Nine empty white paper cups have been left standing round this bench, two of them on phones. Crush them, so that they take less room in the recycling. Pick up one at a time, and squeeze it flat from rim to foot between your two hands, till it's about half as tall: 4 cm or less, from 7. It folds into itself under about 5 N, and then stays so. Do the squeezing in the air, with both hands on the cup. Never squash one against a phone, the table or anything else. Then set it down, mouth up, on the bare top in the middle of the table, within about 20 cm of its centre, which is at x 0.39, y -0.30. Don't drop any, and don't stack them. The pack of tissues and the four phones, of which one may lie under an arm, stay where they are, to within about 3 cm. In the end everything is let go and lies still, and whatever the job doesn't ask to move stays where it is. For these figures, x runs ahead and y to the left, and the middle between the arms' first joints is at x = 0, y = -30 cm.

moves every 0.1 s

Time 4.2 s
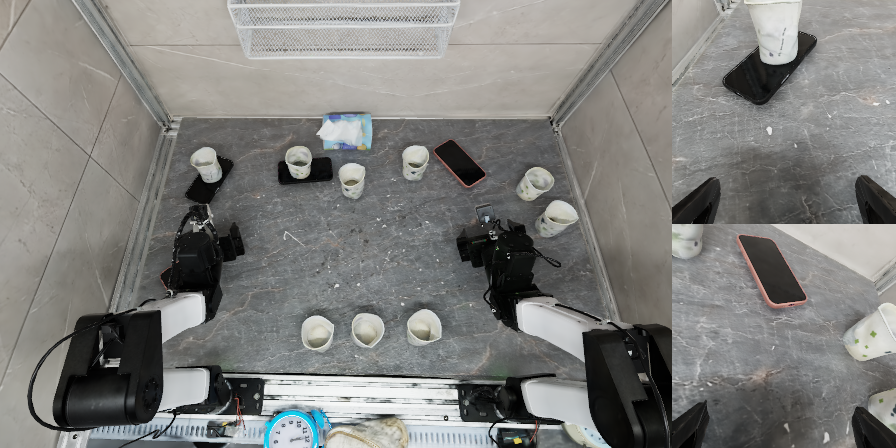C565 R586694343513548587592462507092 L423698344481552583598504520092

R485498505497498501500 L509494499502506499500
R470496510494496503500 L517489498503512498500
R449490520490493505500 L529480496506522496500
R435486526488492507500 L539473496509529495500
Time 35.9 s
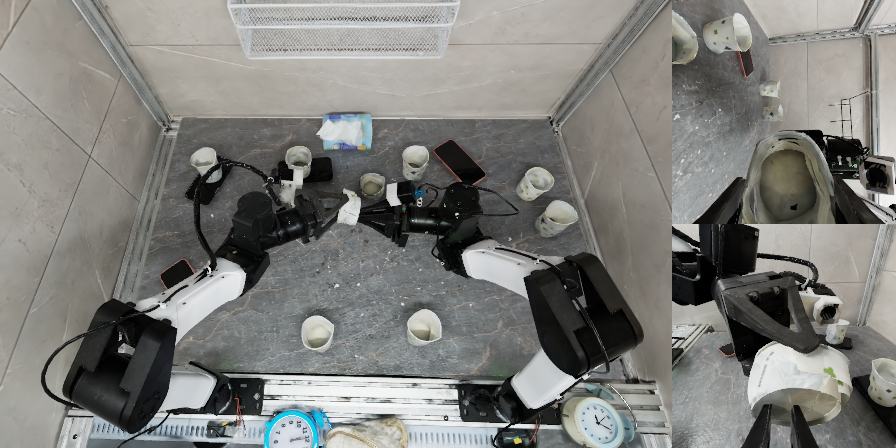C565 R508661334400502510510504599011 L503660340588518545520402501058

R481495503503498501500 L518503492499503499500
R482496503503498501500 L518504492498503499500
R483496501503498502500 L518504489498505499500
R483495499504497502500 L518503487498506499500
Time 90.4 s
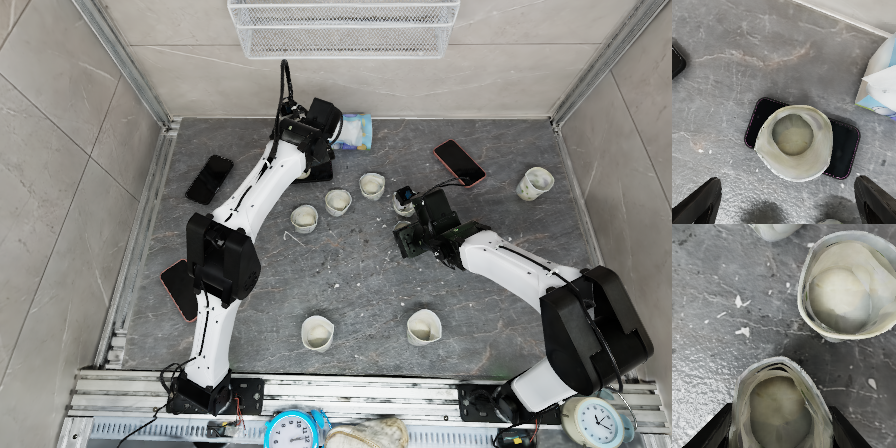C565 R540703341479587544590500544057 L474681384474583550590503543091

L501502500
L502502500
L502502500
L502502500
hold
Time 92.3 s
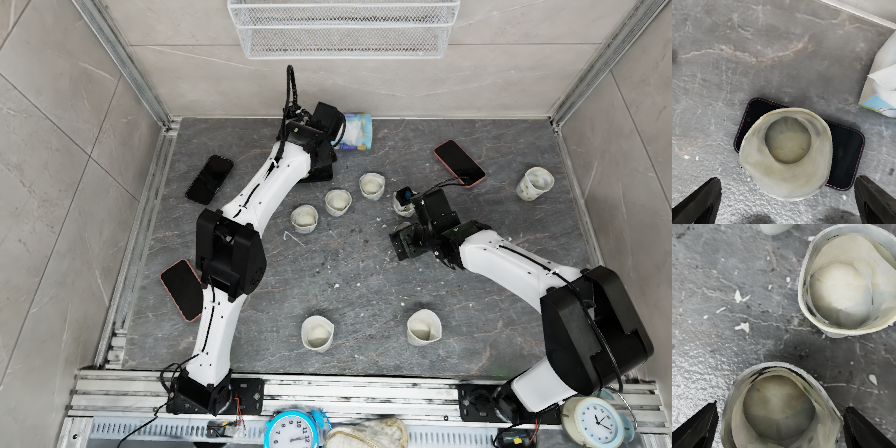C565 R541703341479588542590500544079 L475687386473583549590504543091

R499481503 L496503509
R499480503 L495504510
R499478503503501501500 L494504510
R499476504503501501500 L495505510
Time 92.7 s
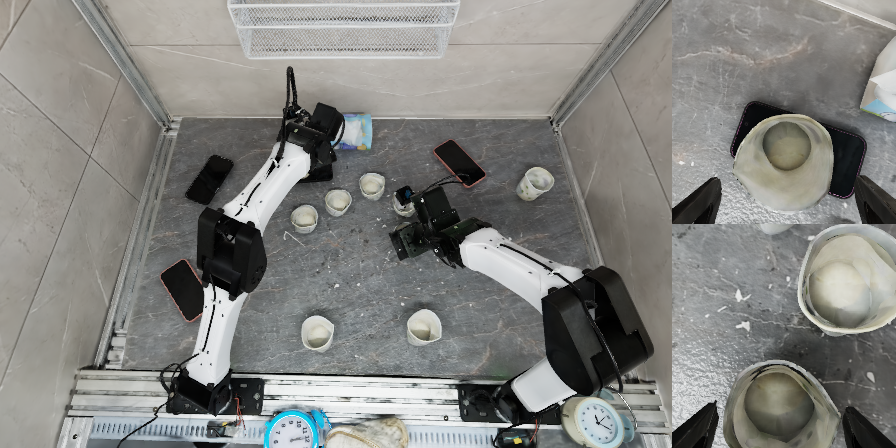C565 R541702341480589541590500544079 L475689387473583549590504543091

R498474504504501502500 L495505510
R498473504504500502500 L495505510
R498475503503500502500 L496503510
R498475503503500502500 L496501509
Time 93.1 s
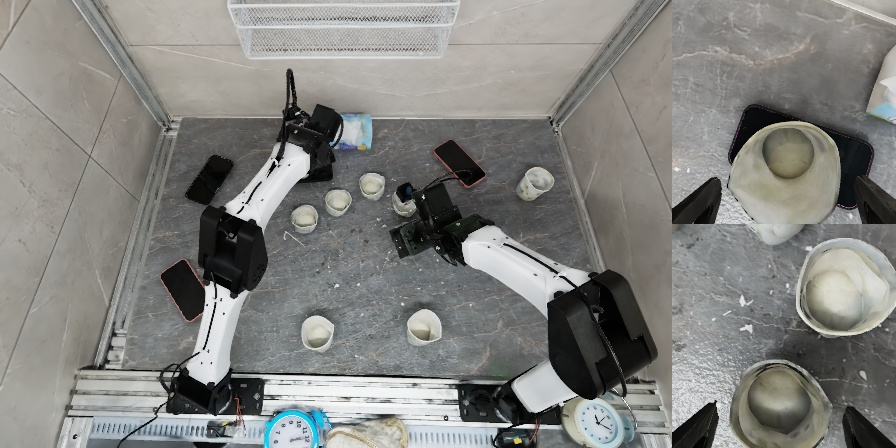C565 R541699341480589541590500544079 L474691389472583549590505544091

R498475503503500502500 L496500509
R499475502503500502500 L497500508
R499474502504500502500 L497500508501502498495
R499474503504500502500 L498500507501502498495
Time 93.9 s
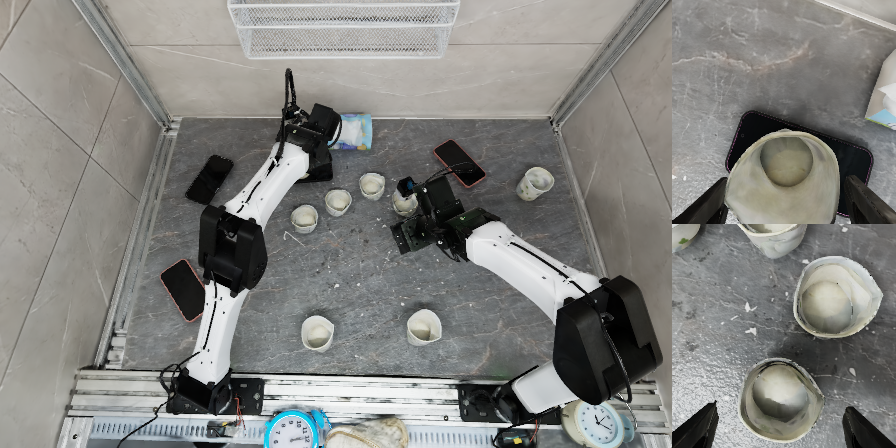C565 R540694341480589541590500543079 L474691390473583550590504543077

R499477502504500502500 L498498503500501498475
R499481502504501502500 L499496503500501499475
R499483502503500502500 L501496502500501499486
R499483502503500502500 L502497501500501499495
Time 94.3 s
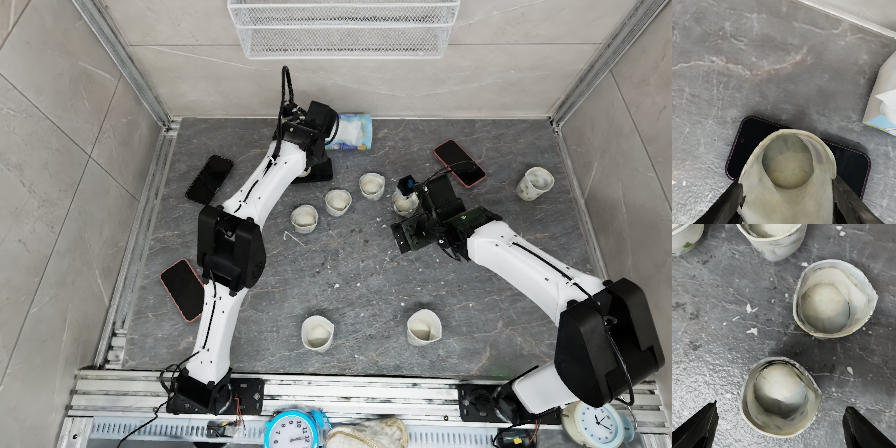C565 R540693341480589541590500543079 L473691391474583550590502543057

R499483502503500502500 L501499499
R499484503504501502500
R499489502503501501500 L500500498499500500506
R500496501
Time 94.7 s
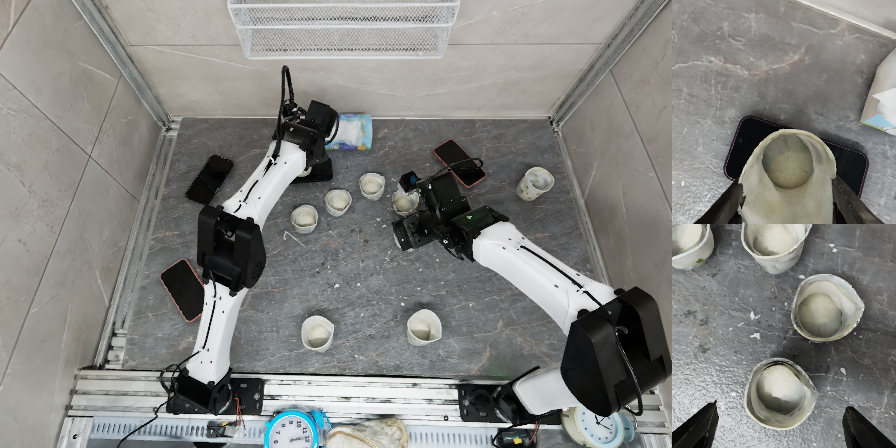C565 R540688342478587544590500543079 L473690391475583550591502542057

hold
R500502500
R500502500
R500502500
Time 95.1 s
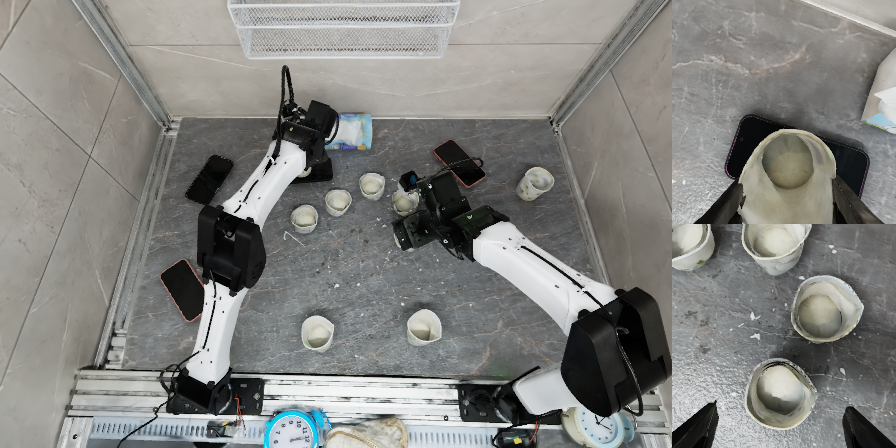C565 R540688342478587544590500543079 L473690391475583550591502542057

R500502500
hold
hold
hold
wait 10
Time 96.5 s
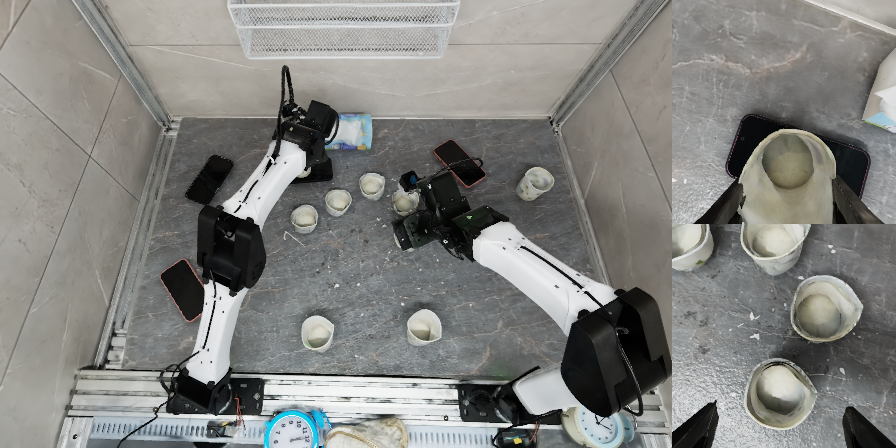C565 R540688342479587545590500543079 L473690391475583550591502542057

hold
R499486500500499501488 L500489500501501498500
R498470499501498502488 L501479499501501495500
R491456498505491508480 L504462491503504487500
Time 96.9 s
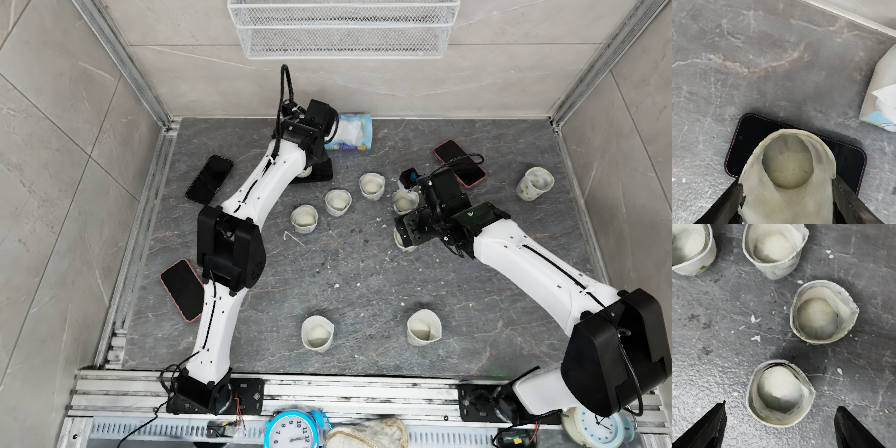C565 R540685343478587545590500543065 L474690391477584549591500542057

R485449494509484515486 L507446484505506479500
R482456489512478520480 L512442469507509471500
R478466488515474524486 L519438464511510464500
R476479489516472525480 L527447460513512461500
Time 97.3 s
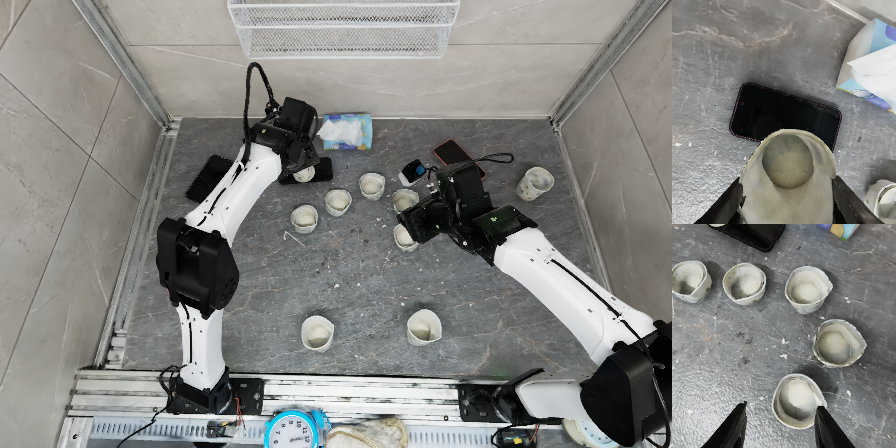C565 R535674341456576548581510558039 L474679379501587549591479537057

R473484489517470526486 L533458463514512458500
R470479492520469528480 L536467464514513458500
R469471492523469530487 L535468464514513457500
R469466492525469531488 L535463465516513456500
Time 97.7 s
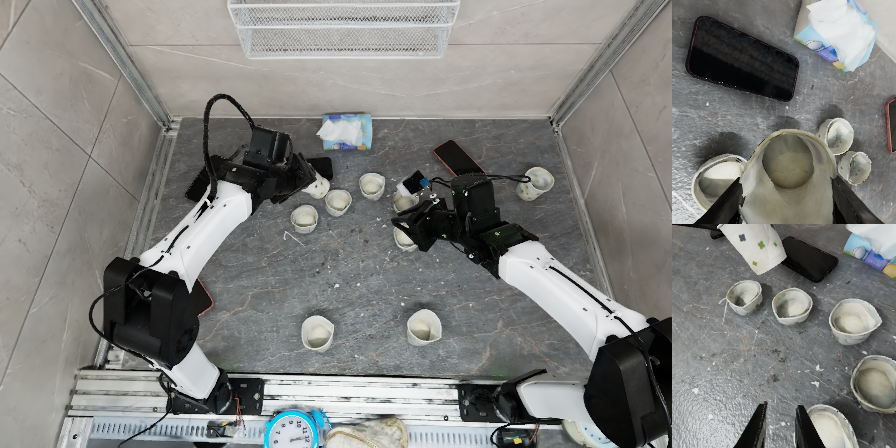C565 R530675339433561543565519574017 L480676365531580551581450530057

R469465490525469531494 L535456464517513455500
R470468489525469530500 L535452463518513455500
R473474487523469529500 L535451462518514455500
R477477486522471527500 L532451462518513458500
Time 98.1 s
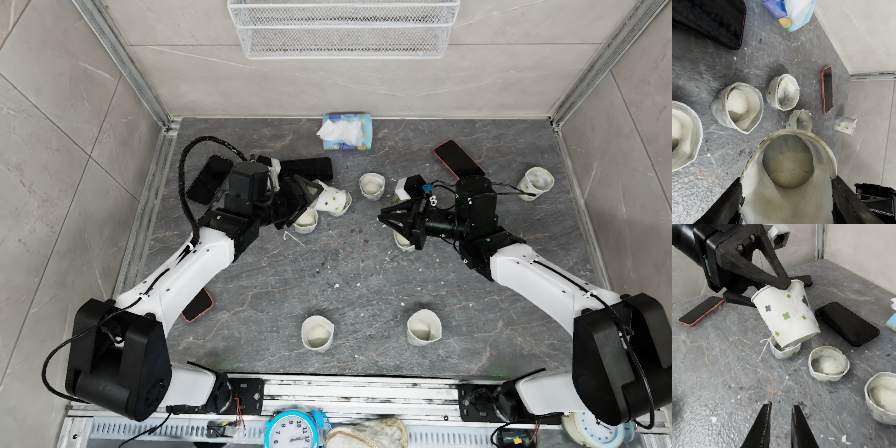C565 R520669338409528530535516592012 L488671350565555552553418520057

R481476485521473526500 L529452463518513461500
R486476484518477522500 L524452469517511467500
R490477484516480518500 L521453472517510471500
R495481485512486512500 L516457481515508479500
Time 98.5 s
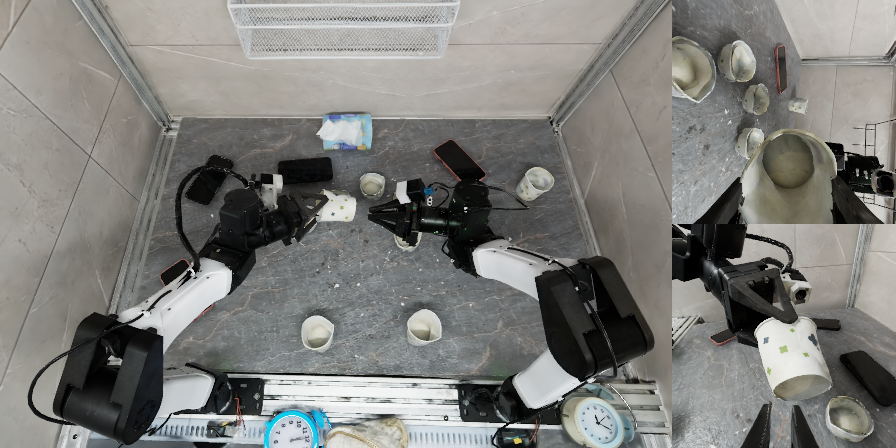C565 R514665337401506514514507599012 L492667342580531551528405514057

R500486488508491508500 L512463486513507486500
R502490492505495504500 L508467490512506491500
R503496494503497502500 L506474490510505494500
R503500495 L505479490509504496500
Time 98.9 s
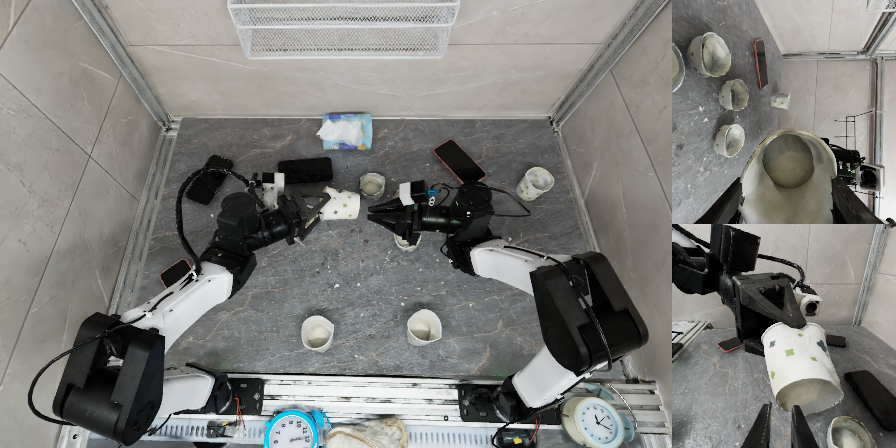C565 R514662335400501509509502600012 L494662341583523551521403509057

R503501496 L504481491508504497500
R503503496 L504484492507503497500
R502504497 L503491494505502498500
R501504498 L502498497
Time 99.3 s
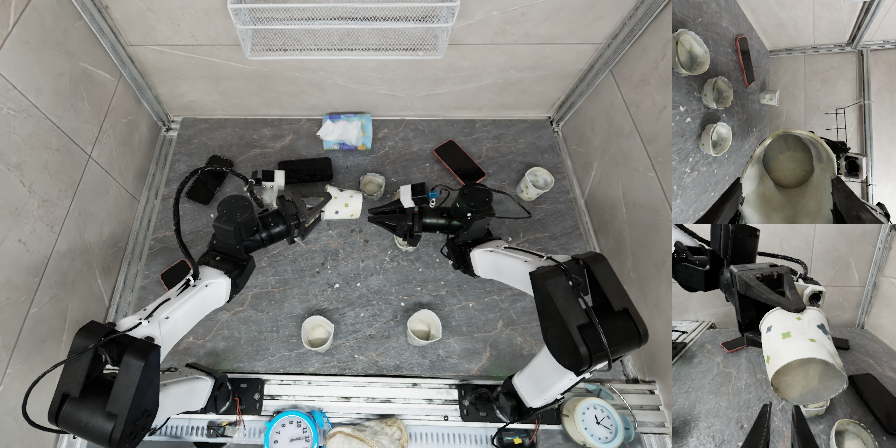C565 R514662334400500507507501600012 L495658339585517549519402502057

R501502499
hold
hold
hold
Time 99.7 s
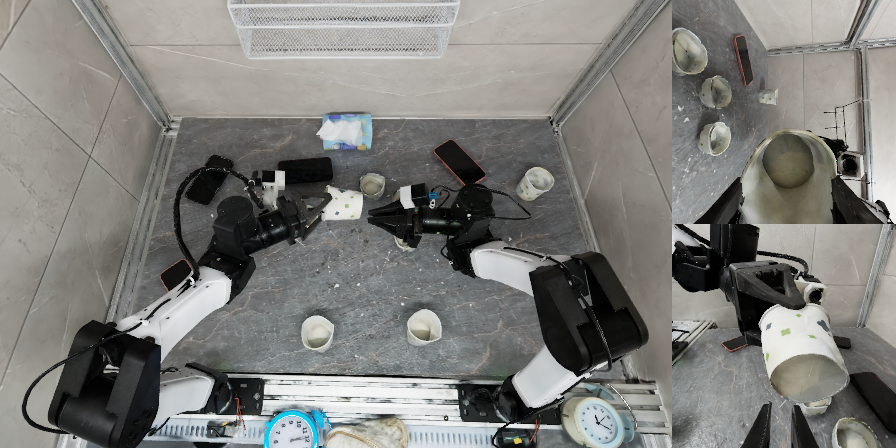C565 R514662334400500507507502600012 L495658339585517549518402502057

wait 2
R500499505
R499499509 L501502501
R499498512 L502502500
R498497515 L502502501
R498496516 L501502501
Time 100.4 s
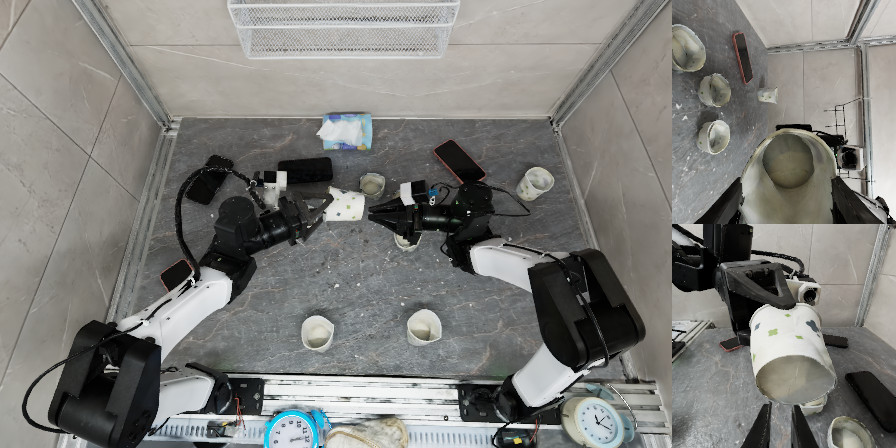C565 R514662336400500508508502600012 L496658338586517549518402501057

R494496512 L503503502
R491496508 L506503502
R489496506 L509505502
R488494507 L508506503
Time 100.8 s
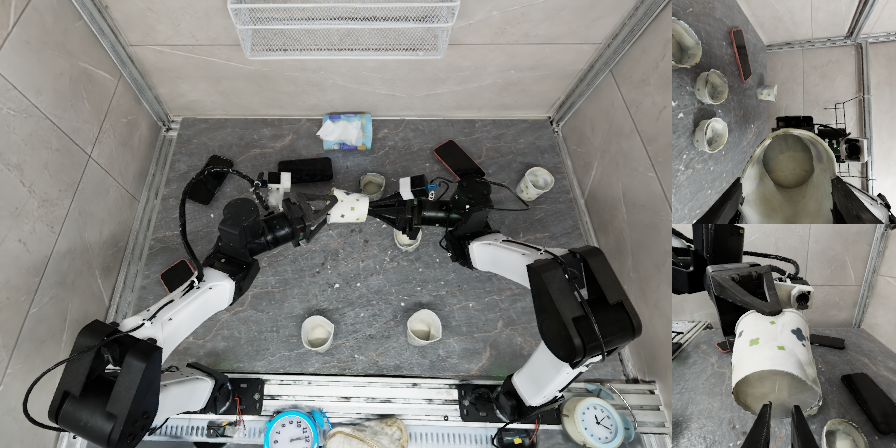C565 R514662338400500508508501600012 L498658337586517548518402501057

R486494506 L508507504
R484495505 L508507504
R482495503 L511508502
R479494501 L514509499
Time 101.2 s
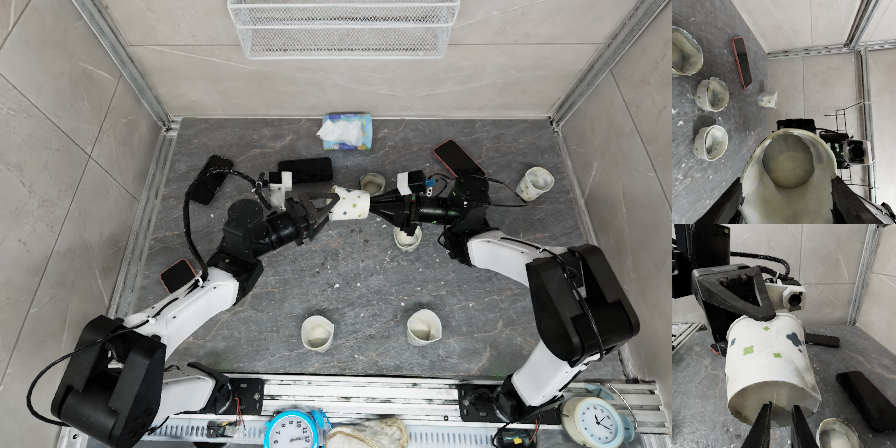C565 R513662341401501511511503599011 L499658339584516552518402501057

R476493499501497501500 L517509497
R475491497502497501500 L519508496498503501500
R475491497502497501500 L519508495498504501500
R476490497502497501500 L519507495498504500500
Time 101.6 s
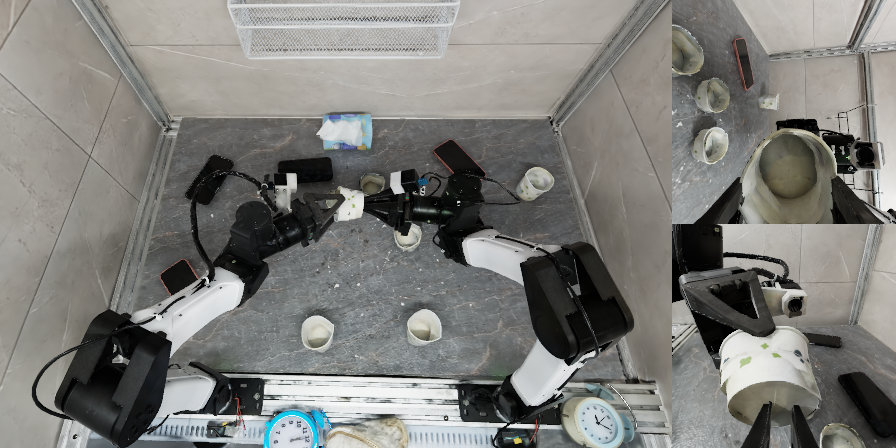C565 R510662341401502511511504599011 L501659339583517553519402501057

R478489497502497501500 L517505495499504500500
R478489497503497501500 L518505495499504500500
R478488497503497501500 L519505495498505500500
R479489497503497501500 L518505495498505500500
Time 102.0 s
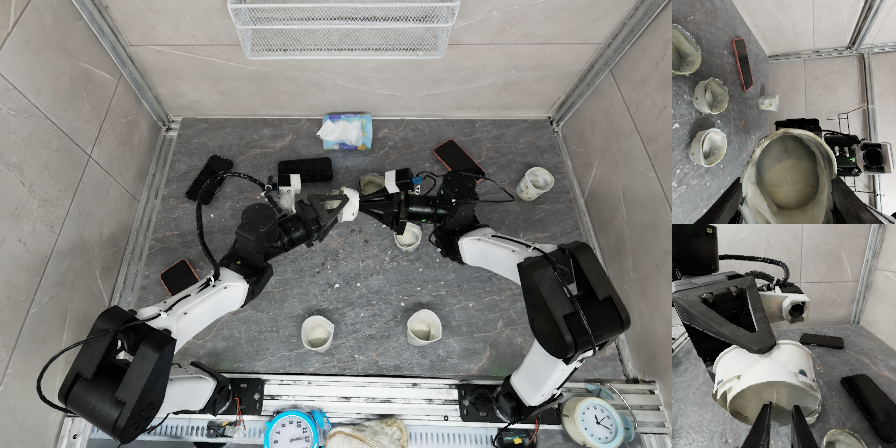C565 R508662342401502510511505599011 L503660340582516554519402501057

R481489497503497502500 L516505495498505500500
R481488496504497502500 L516504493498506500500
R481487495504496502500 L516503492498507500500
R481486494505496502500 L516502491499507500500
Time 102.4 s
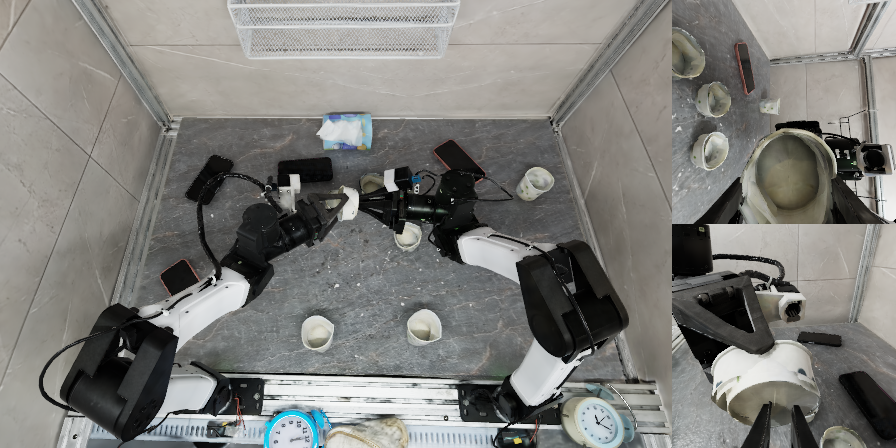C565 R508663342401503512512506599011 L503660340581517556519402502057

R482486494505496502500 L516502491499508500500
R482486493505496502500 L517502491498508500500
R482487493505496502500 L517502490498508500500
R482487493505496502500 L517502490498508500500
R494491494505496502500 L511501493498508500500
R507496495505496502500 L505501495498508500500
R518501496505496502500 L499500498498508500500
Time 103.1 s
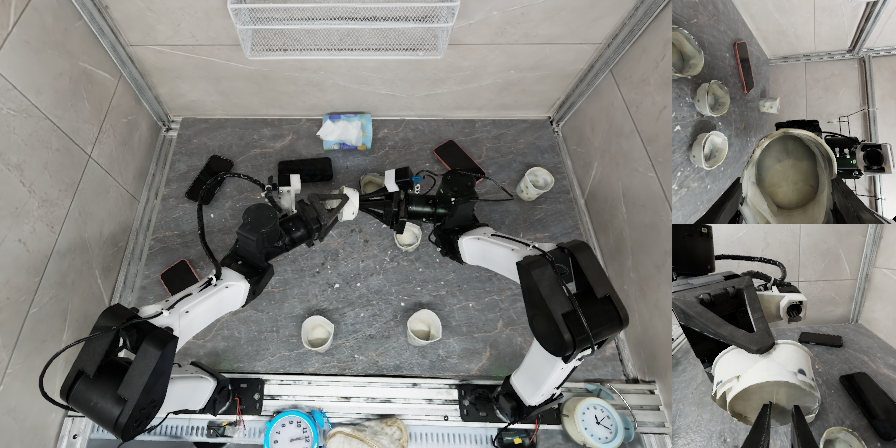C565 R508662342401502510510505599011 L503660340583517554519402502057

R528505497504497502500 L493499501499507500500
R536507502500503499500 L487505501501507509500
R541507507496509496500 L483511500505507518500
R549506510492516493500 L483516496507509527500
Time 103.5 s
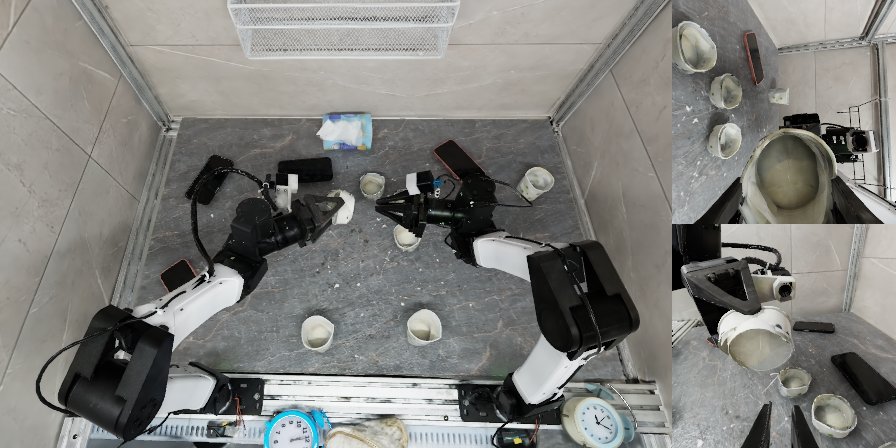C565 R521667343401504516516510598011 L500663339584524549527404500057

R556501512490521490500 L481517492510510533500
R562502515487526488500 L479521490511511536500
R564509517484529486500 L477527488510511538500
R563518516481530485510 L474531489509510540500
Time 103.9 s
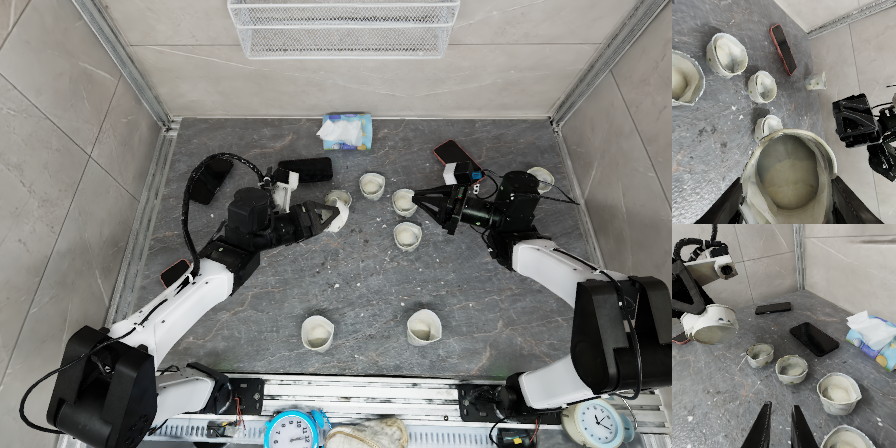C565 R541666348410516540543518588013 L496668336579543544554417485057

R562523514478530484510 L472532490509509541500
R562523513478530484520 L470529490510509541500
R562519513479530483515 L470527490510509541500
R563512515481530483523 L470527490510509541500
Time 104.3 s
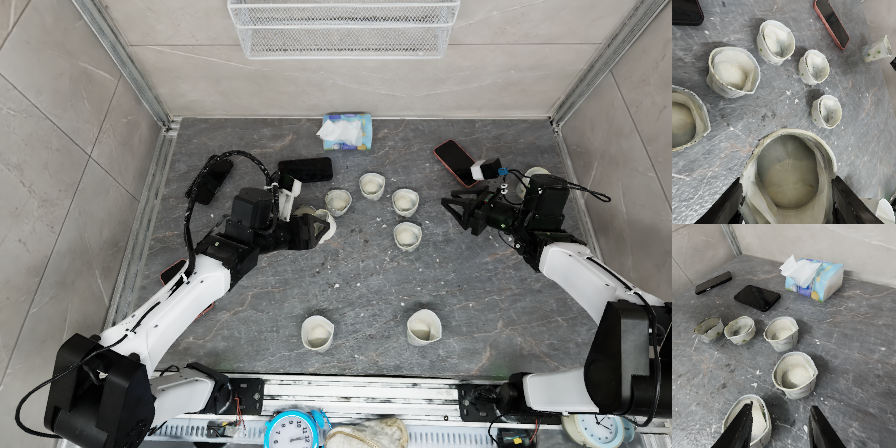C565 R559674351427537557568529568035 L489676334565562543575440474057

R564507516482530483516 L471526490511510541500
R565506516482530483523 L471534491511509540500
R566506515482531483515 L471542493511509539500
R567507514481531483523 L475552494508507534500
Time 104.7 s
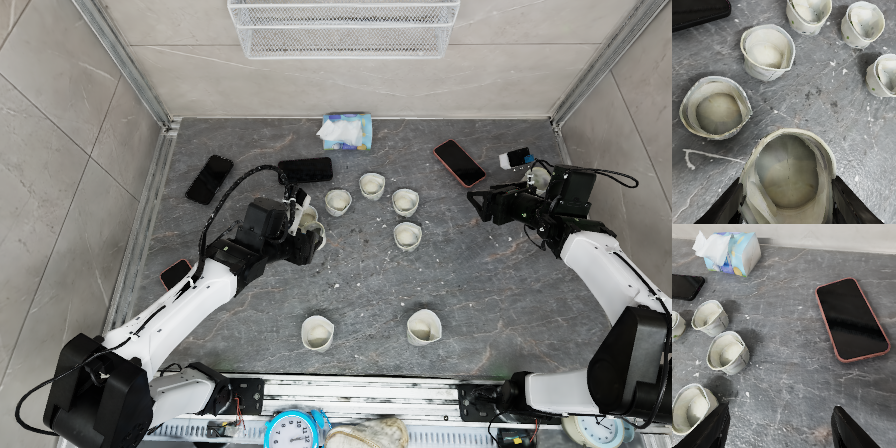C565 R581676357457560568590525534068 L483687331542578546588477458057

R569511514479532484515 L478558496506505529500
R572516513478533485520 L484548502505503521500
R574518512478533485512 L488537505505502515500
R571516509479531486507 L492517507505500509500
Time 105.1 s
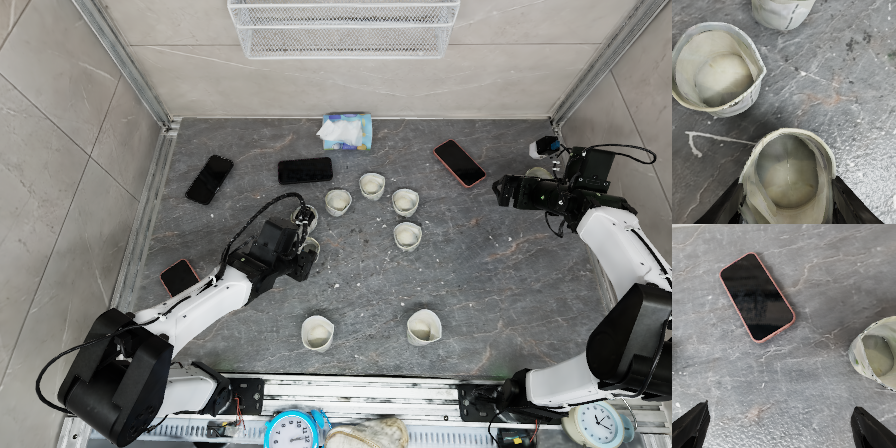C565 R602681362488577563599516500090 L479702329529583547588495453057

R567512509481529486500 L495507507504500506500
R557509506484524488500 L496504505502499504500
R548506503487520490500 L495505502501499504500
R530503499491513493500 L495506500500499504500
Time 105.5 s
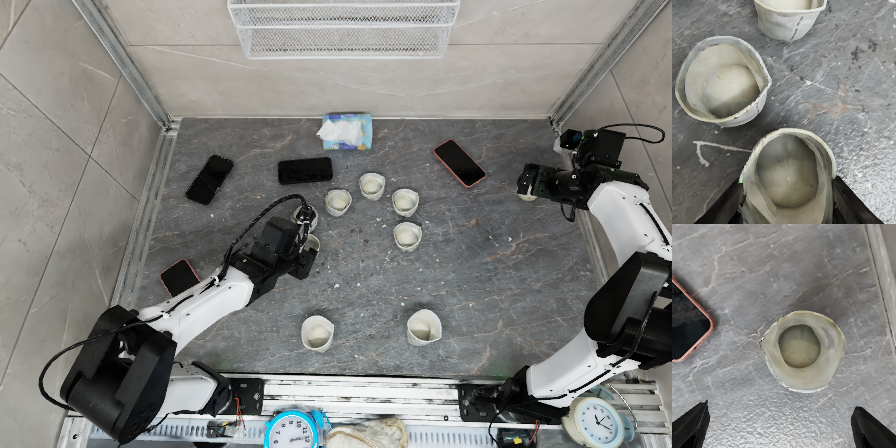C565 R619684365509586551597504476090 L479701331528582550588498453057

R517500498494508496500 L495507499499500504500
R507497498497504497500 L495507498498500503500
R504495501499502498500 L496506498
R503495502 L497504498
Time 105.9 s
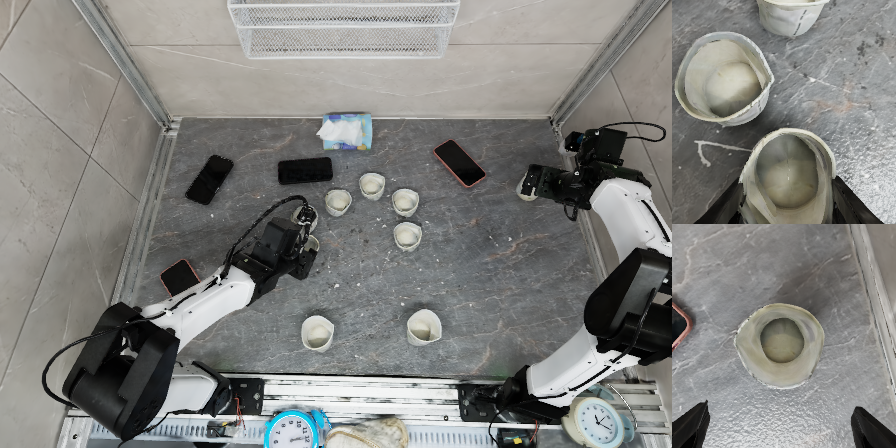C565 R621685363513587547596502471090 L479703331527582550588500452057

R503494503 L498503498
R503495503 L498502498
R501497503 L498502498
R501500501 L498502498
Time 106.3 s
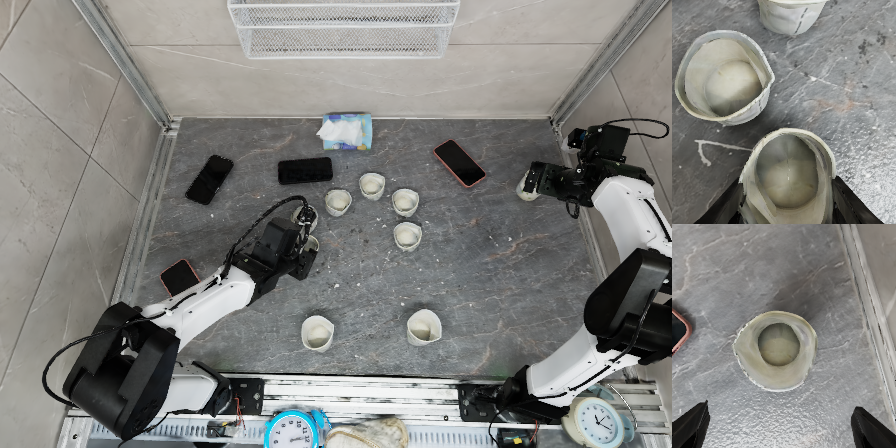C565 R622684364514587547596500470090 L478703331526583550588500452057

L499502498
L500501498
hold
hold
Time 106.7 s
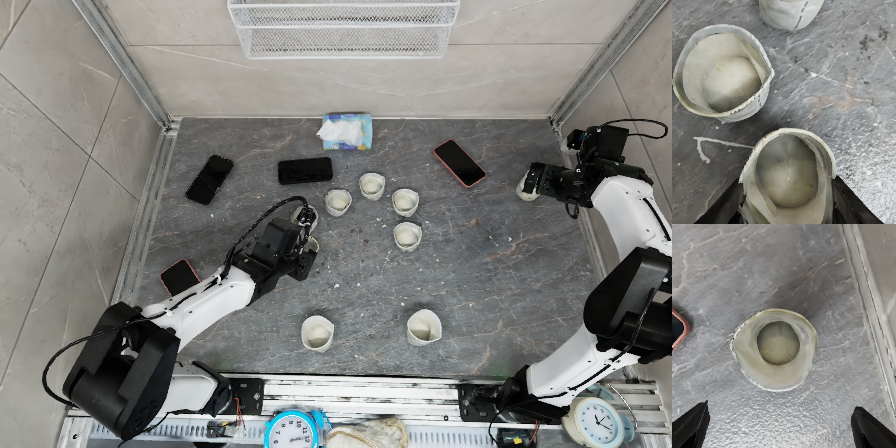C565 R622684364514587547595500470090 L478703330526583549588500452057

hold
hold
R499501503 L501499500500500500524
R498503505 L501500500500500500524
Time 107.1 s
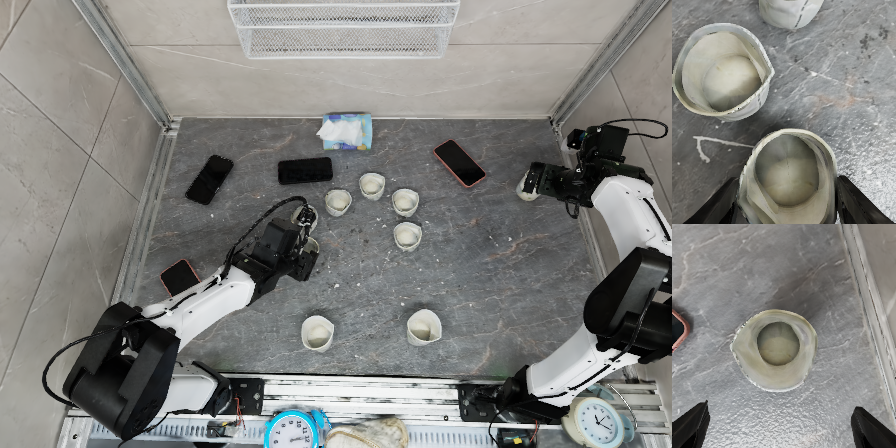C565 R622684364514587547595500470090 L478703330526583549588500452072

R498504506 L500499501500500500515
R499506506
R499505508 L500498501
R498504509 L501497501
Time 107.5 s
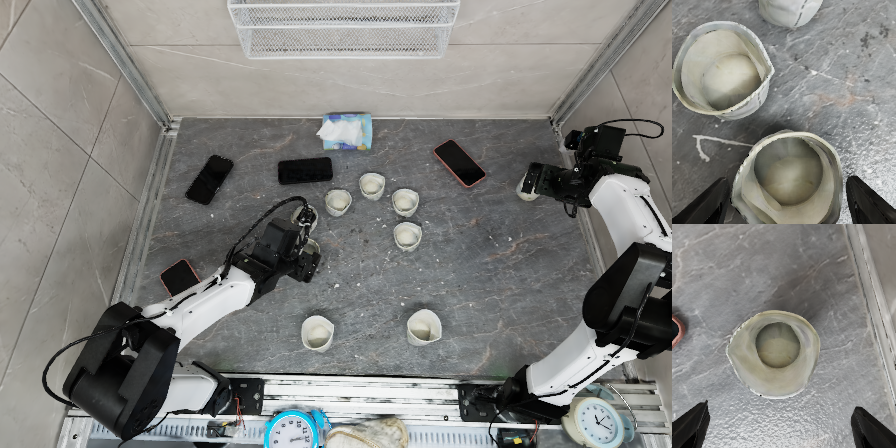C565 R622686365514588545595500470090 L478703330526584548588500452080

R499503510 L501494501
R498504511 L501491502
R498503511 L501488502
R499504511 L502484504
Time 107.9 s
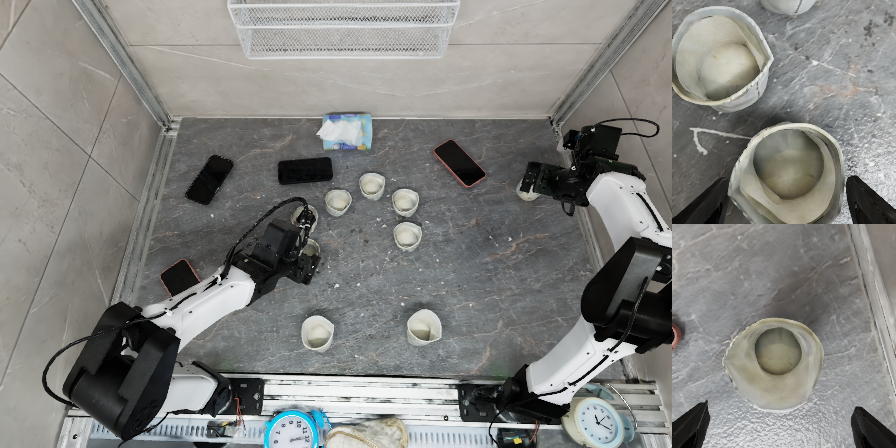C565 R622688367514588545595500470090 L477705328525585546588501452080

R499503511 L503480506503500498500
R499503511 L504476508504500498500
R500503512 L504475508505500497500
R500504512 L504475508504500498500
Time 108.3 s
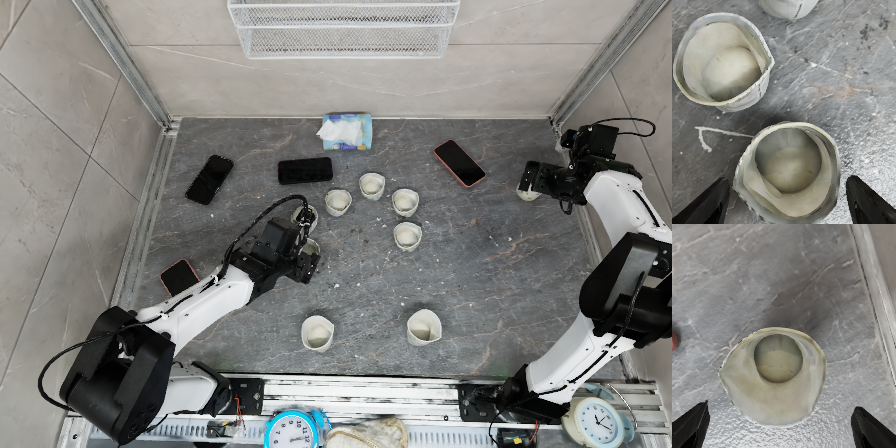C565 R623690369514588545595500470090 L477702328524585546588501452080

R499503511 L504477507504500498500
R499504510 L504477507504500498500
R499504511 L503477506504500498500
R500503511 L503477506504500498500
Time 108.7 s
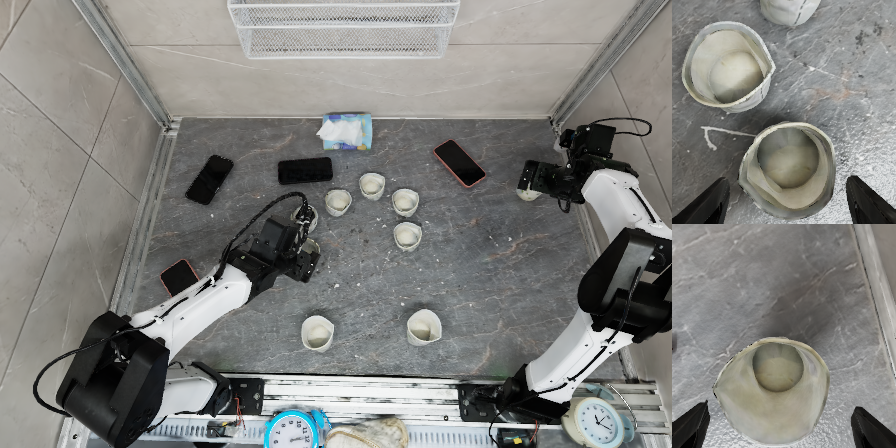C565 R624692370514588545595500470090 L477700328524585546588501452080

R500504511 L503476507504500498500
R499503510 L504475507504500498500
R499503510 L503476507504500498500
R499502510 L503476506504500498500
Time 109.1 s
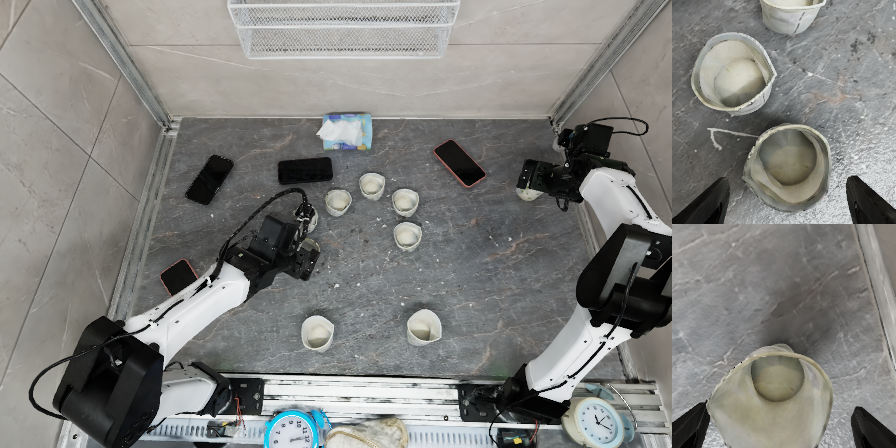C565 R624694372514588545595500470090 L477697329525585546588501452080

R499502509 L503476506504499498500
R499502508 L503476506504500498500
R498501507502500499495 L503475507504499498500
R498500506502500499495 L502475506504499498500
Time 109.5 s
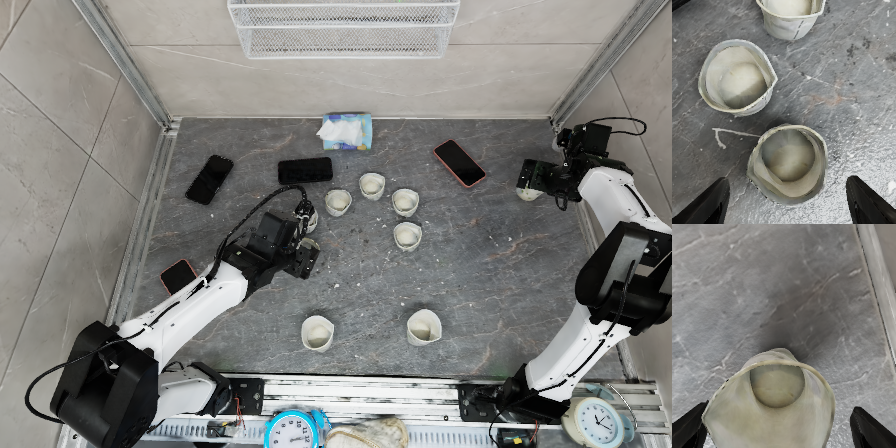C565 R624694373514588545595500470089 L477695329525585546588501452080

R498499506 L502476506504499498500
R498498506502499500490 L502476505504499498500
R498498506502499500490 L502476506504499498500
R498499505502499500494 L502476506504499498500
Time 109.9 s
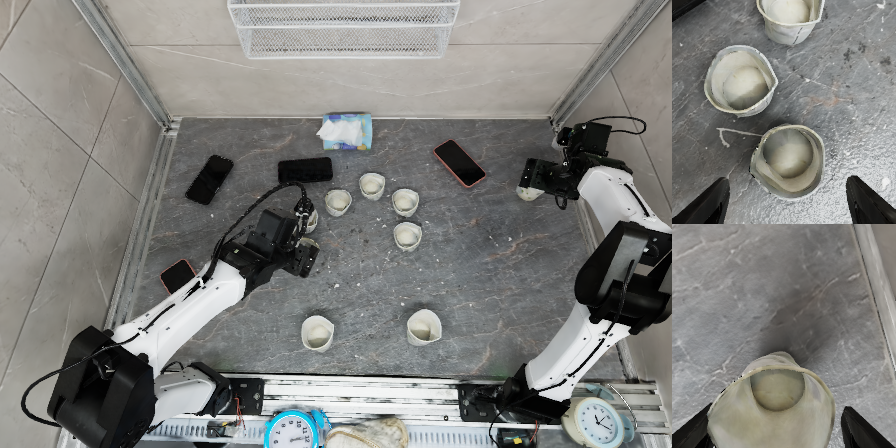C565 R624694374515588546595500469077 L477692329524585546588501452080

R498498503501499500475 L502478506504499498500
R498497501500500500475 L502481506504499498500
R499498500500500500486 L502483505504499498500
R499499499500500500495 L502483506504499498500
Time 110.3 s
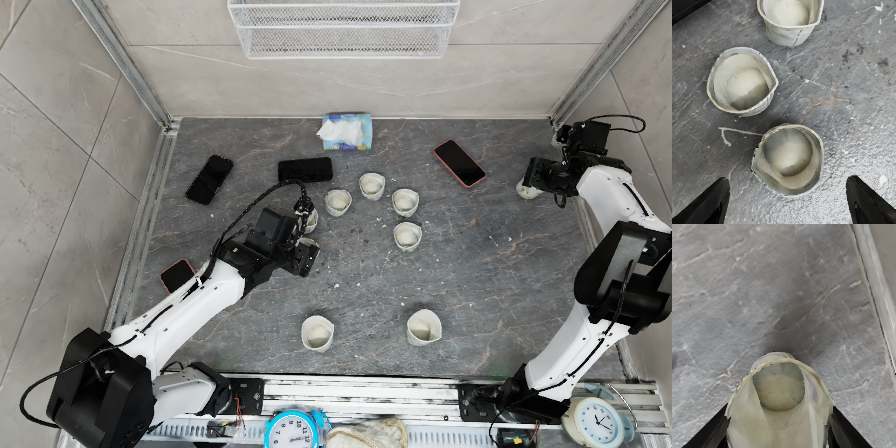C565 R624693375515587547595500470057 L477691329524585546588501452080

R500500498499500500495 L503483506504499498500
R500500498499500500495 L503483507504499497500
R500500498499500500505 L503485506504499498500
R500500498 L501491504503500498500
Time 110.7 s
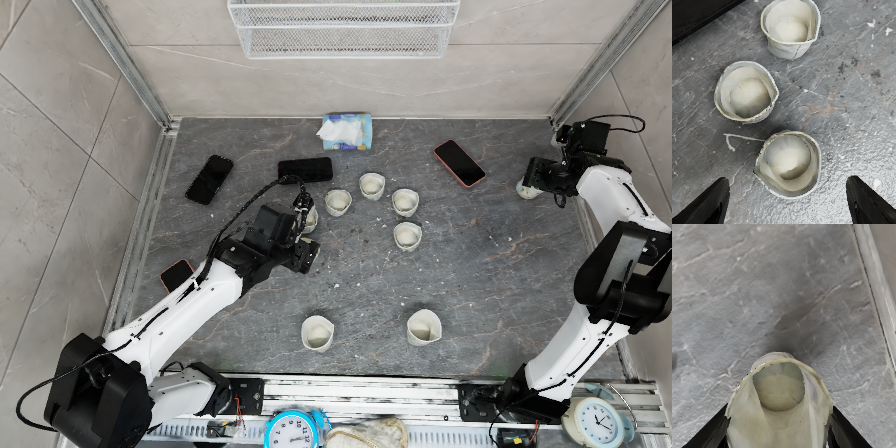C565 R624693375515587547595500470057 L478687330526584549588501453080

R500500498 L500497502
R500500498
R500500498
hold
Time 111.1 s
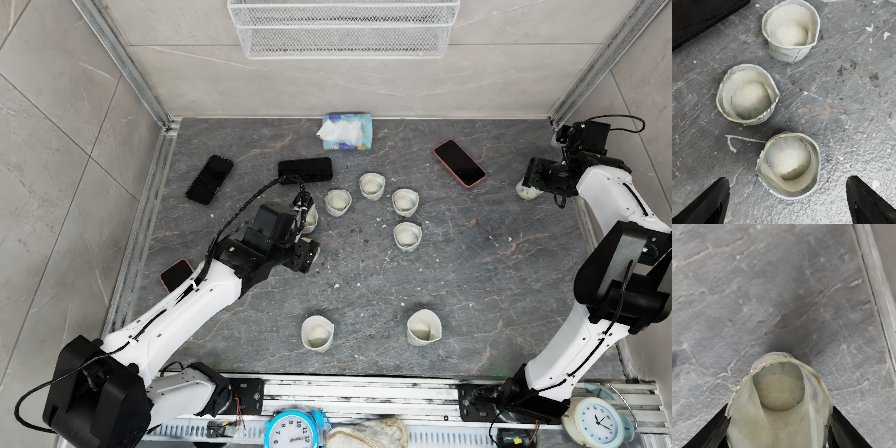C565 R624693374515587547595500470057 L478687330526583549588501453080

hold
hold
hold
hold
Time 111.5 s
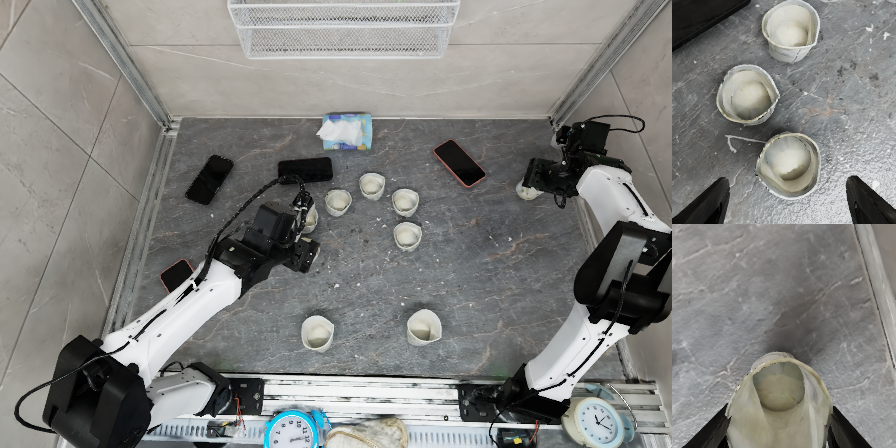C565 R624694374515587546595500470057 L478687330526583549588501453080

R499489500501499503500 L502488500501501499489
R498480499501499505500 L503476500501502499489
R487464495502497512500 L509464501504508494482
R475453489502496518500 L515458501507513489488
